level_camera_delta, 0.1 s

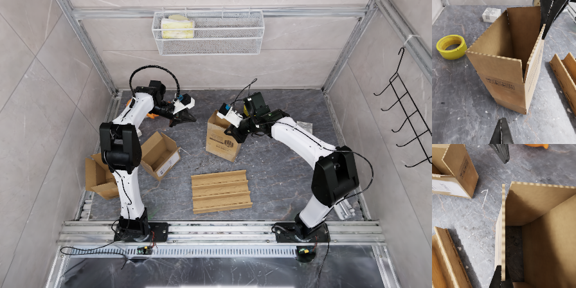R 39 743 497, -64 72 25, 43 8 90, 2. L -102 751 565, 86 50 -3, -2 -2 -100, 0. Camera 922, -1 86 51, 100 1 0

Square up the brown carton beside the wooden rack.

R497501495502500499498 L500500500
